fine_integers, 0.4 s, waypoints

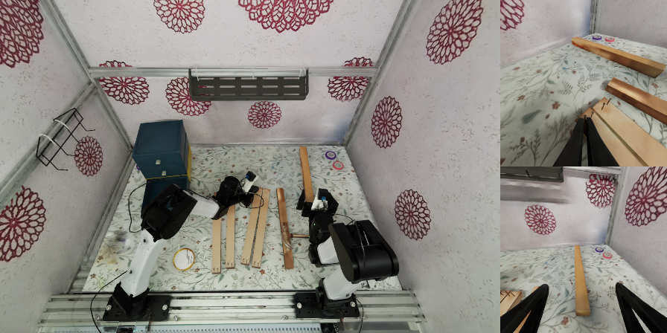R 350 -316 143, 98 -18 -7, -18 -98 1, 94. L 448 -89 34, 57 -71 -40, -78 -63 0, 3. Camera -111 -55 872, 64 -1 -77, -1 -100 0
34969,-31557,14300,22013,-1834,20462,9355,44789,-8909,3408,20728,-9874,13503,328

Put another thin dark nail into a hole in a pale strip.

34975,-31552,14322,22006,-1834,20469,9360,44461,-8585,3770,20733,-9875,13497,1538
